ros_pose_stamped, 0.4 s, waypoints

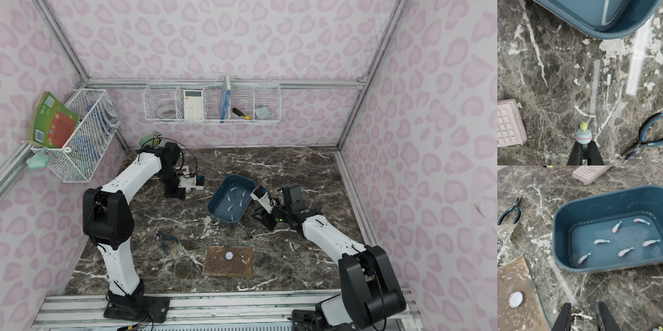R 310 -66 126, 27 77 -58, 88 -44 -18, 23. L 368 226 112, -3 -18 -98, -98 -19 7, 7. Camera -91 -70 877, 64 5 -76, 7 -100 0
right_pose: {position: {x: 0.3098, y: -0.0656, z: 0.1255}, orientation: {x: -0.778, y: -0.431, z: -0.341, w: 0.304}}
right_gripper: {position: 0.0226}
left_pose: {position: {x: 0.3675, y: 0.2260, z: 0.1117}, orientation: {x: 0.769, y: -0.632, z: 0.045, w: 0.082}}
left_gripper: {position: 0.0073}

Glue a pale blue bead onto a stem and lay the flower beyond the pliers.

right_pose: {position: {x: 0.2992, y: -0.1615, z: 0.0964}, orientation: {x: -0.878, y: -0.414, z: -0.154, w: 0.186}}
right_gripper: {position: 0.0231}
left_pose: {position: {x: 0.3822, y: 0.2508, z: 0.0177}, orientation: {x: 0.817, y: -0.576, z: -0.009, w: 0.003}}
left_gripper: {position: 0.0000}
